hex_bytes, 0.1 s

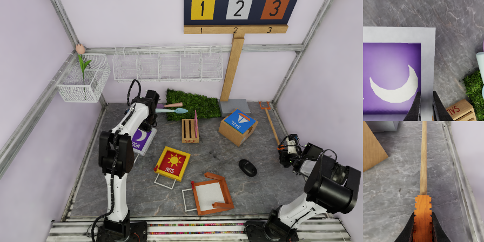R 525 831 473, 1 65 76, 100 0 -2, 21. L -183 752 577, -19 94 27, 37 -18 91, 16. Camera 877, 0 77 63, 100 0 0

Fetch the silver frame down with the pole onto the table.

8127F9804808801804FFF81B80784785C7F574CFFF
